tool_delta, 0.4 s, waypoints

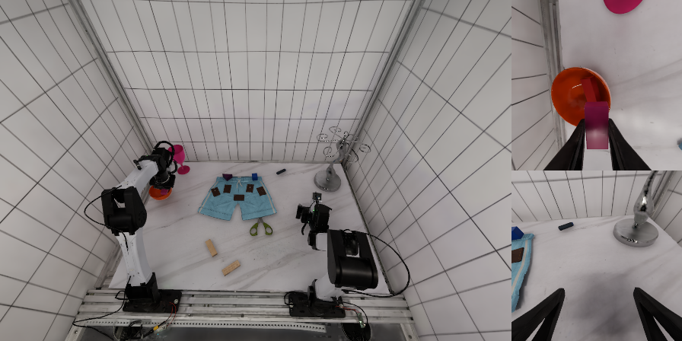R 253 813 502, 7 45 89, 100 3 -9, 93. L -459 786 600, -26 95 19, 97 25 6, 28. Camera 880, 0 74 67, 100 1 0

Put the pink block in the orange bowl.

R500500500 L510462503507500488472
